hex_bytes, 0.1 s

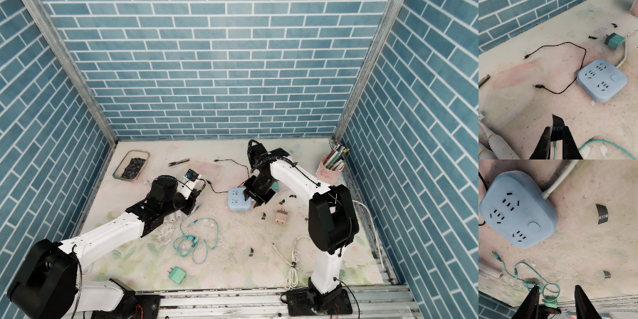R 44 769 445, -30 95 -6, 75 20 -63, 36. L -157 738 466, 45 57 69, 80 9 -60, 13. Camera 881, 0 76 65, 100 0 0

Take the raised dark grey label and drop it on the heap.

85384B83A78587E7569C780C6AE7F78907B174CFFF
